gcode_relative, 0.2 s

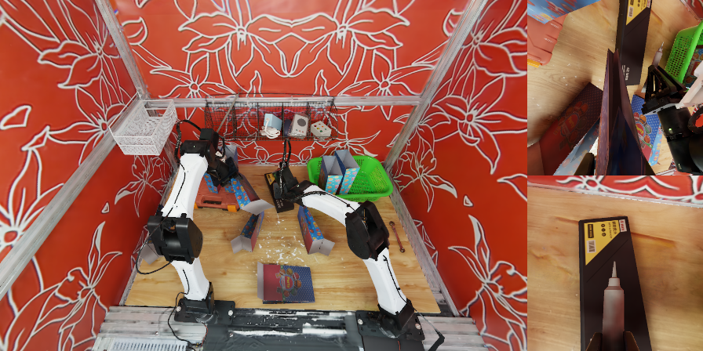R 482 48 112, 71 15 -69, 20 -98 -1, 16. L 384 222 261, 30 -44 -85, 35 -78 53, 27. Camera -151 72 881, 67 6 -74, 7 -100 -2

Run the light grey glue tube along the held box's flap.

T1 G91 G1 X4.4 Y2.4 Z-15.7 A-0.1 B0.4 C0.1 S11.6
T2 G91 G1 X0.0 Y0.0 Z0.0 A0.0 B0.0 C0.0 S23.8
